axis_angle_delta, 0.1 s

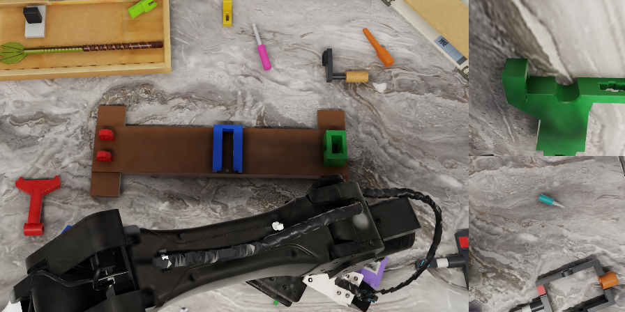R 212 -359 226, 48 -13 -87, -26 -97 0, 94. L 165 -75 45, 15 22 -96, -88 48 -3, 57. Camera -4 -6 834, 36 -2 -93, 1 -100 3

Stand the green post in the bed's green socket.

left position: -0.1 0.2 0.1; rotation: 0.04 0.94 0.33 0.9; gripper: 5.7
